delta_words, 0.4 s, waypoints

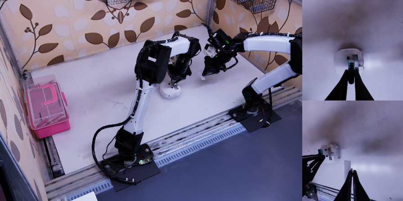R 253 847 1066, -44 87 22, 89 38 27, 1. L 110 870 1042, -18 95 24, 95 11 28, 13. Camera 950, 0 69 72, 100 0 0

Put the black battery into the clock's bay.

R right 0 close 1 L right 4 up 5 away 7 tipaway 2 tipright 1 close 13
